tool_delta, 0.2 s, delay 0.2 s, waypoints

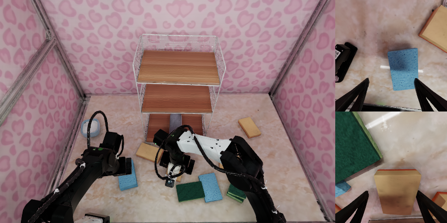R 35 860 371, 5 100 -3, -95 5 31, 93. L -222 807 341, -3 98 22, 99 0 14, 93. Camera 885, -1 77 64, 100 1 0

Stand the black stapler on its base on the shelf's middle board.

R513489471491505530501 L490448487496500522501
